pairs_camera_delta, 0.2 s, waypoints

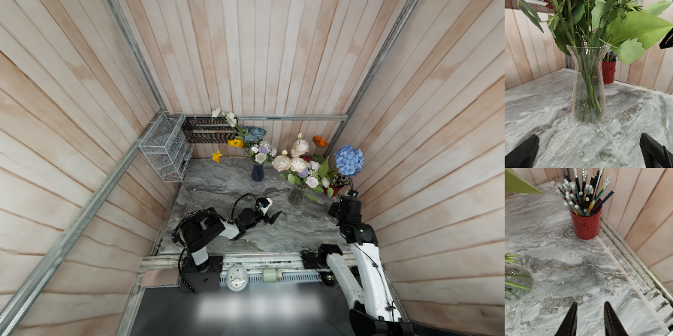R 432 196 732, 38 -9 92, 86 40 -32, 23. L 117 202 793, 83 -39 40, 56 64 -54, 93. Camera 897, 1 -64 -77

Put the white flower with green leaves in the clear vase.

R: position x=+0 y=+0 z=+0 rotation rx=-0.7 ry=+0.3 rz=+0.2 grip=+1 | L: position x=-1 y=-6 z=-5 rotation rx=+1.1 ry=+1.0 rz=-0.8 grip=+1
